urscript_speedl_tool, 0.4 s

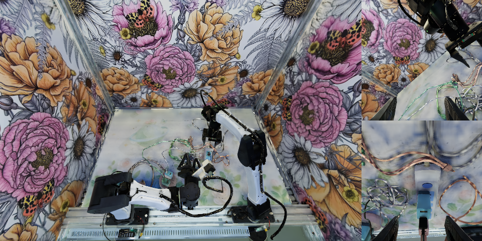R 176 772 472, -5 98 -19, 99 2 -17, 59. L 53 649 320, 5 0 100, 70 72 -4, 62. Camera 887, 1 76 64, 100 -1 0

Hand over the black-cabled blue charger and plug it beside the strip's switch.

speedl(in_tool([0.032, 0.078, -0.089, 0.10, 0.22, -0.01]), a=5) # right
rq_move(90) # right
speedl(in_tool([0.000, 0.000, 0.000, 0.00, 0.00, 0.00]), a=5) # left
rq_move(83) # left
